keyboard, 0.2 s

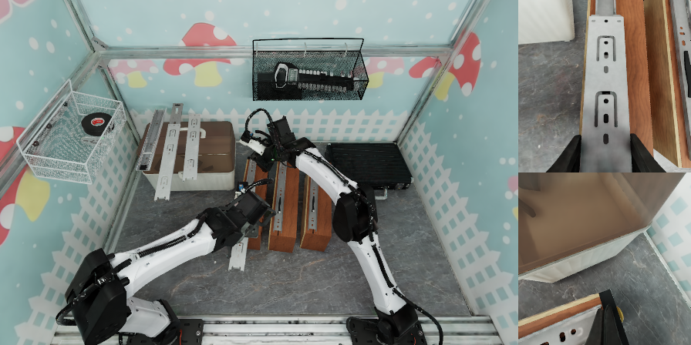R -11 736 664, -60 67 43, 43 -19 88, 0. L -39 728 403, 8 79 60, 100 -3 -9, 41. Camera 873, 1 78 63, 100 -1 0

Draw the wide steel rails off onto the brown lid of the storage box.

L> a5 f1 s31 x41
